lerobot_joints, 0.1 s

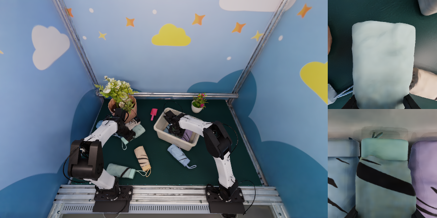R joints 39 123 92 -50 15 62, 372 -62 41, 29 -11 -95, -42 -91 -3, 49. L joints -3 89 60 -44 14 37, 322 248 96, 26 -25 -93, -68 -74 1, 50. Camera -140 40 882, 66 -1 -75, 1 -100 1
{"right_j1.pos": 39.3, "right_j2.pos": 122.6, "right_j3.pos": 92.2, "right_j4.pos": -49.8, "right_j5.pos": 15.0, "right_j6.pos": 62.2, "right_grip.pos": 52, "left_j1.pos": -2.5, "left_j2.pos": 88.7, "left_j3.pos": 60.0, "left_j4.pos": -44.3, "left_j5.pos": 14.1, "left_j6.pos": 37.5, "left_grip.pos": 54}

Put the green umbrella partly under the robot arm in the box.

{"right_j1.pos": 40.0, "right_j2.pos": 125.1, "right_j3.pos": 90.1, "right_j4.pos": -47.1, "right_j5.pos": 17.6, "right_j6.pos": 64.1, "right_grip.pos": 6, "left_j1.pos": -2.5, "left_j2.pos": 88.9, "left_j3.pos": 59.8, "left_j4.pos": -43.9, "left_j5.pos": 13.9, "left_j6.pos": 37.5, "left_grip.pos": 11}
